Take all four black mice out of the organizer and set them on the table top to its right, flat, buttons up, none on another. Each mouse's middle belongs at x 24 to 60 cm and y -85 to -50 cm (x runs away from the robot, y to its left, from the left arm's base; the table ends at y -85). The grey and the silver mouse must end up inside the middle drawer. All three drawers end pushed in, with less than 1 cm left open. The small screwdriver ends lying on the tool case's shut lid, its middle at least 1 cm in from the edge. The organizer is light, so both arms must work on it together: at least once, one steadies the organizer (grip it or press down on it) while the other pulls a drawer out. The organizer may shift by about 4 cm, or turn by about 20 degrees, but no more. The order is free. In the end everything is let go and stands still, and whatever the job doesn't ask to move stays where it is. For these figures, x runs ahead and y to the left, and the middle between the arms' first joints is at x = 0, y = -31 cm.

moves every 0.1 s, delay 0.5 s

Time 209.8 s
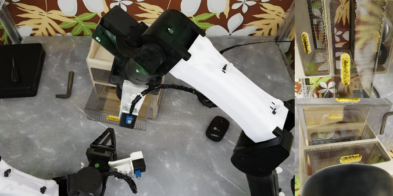C555 R490621349479586546405471510063 L475661335520508598496600492029

hold
hold
L503501510
L507501520
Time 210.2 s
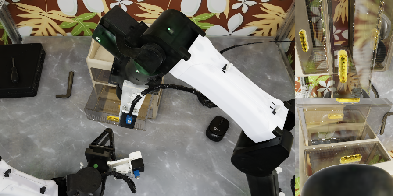C555 R490621349479586546405471510063 L474661335519508598497600492029

L510499525
L517494524501504498500
L519490517502506496500
L517492512502506497500
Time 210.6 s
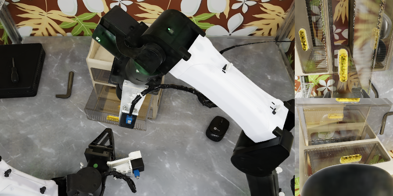C555 R490621349478586546405471510063 L473661336518508598497600492029

L515492507501506498500
L513492505501505498500
L512492504501504499500
L510494502501503499500
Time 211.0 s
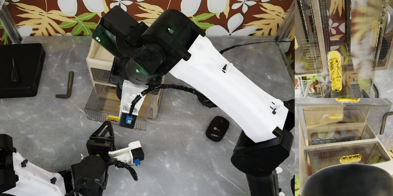C555 R490621349478586546405471510063 L473663344513510599495599490029

L509494502501503500495
L508495501501503500495
L508495501501503500490
L507496501501502500490
